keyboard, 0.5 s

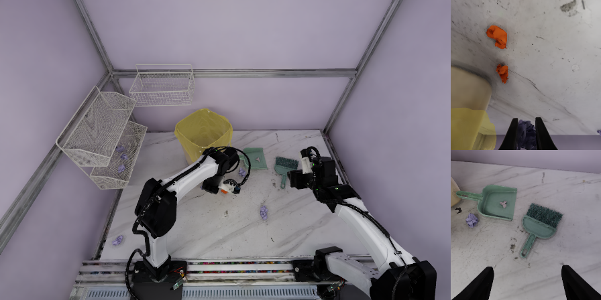R 304 715 455, -13 66 74, 98 0 18, 72. L -62 781 428, -21 96 16, -31 9 -95, 14. Camera 904, 0 78 63, 100 0 0

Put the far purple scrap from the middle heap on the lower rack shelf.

L> a70 r39 s3 i5 q1 j10 x14
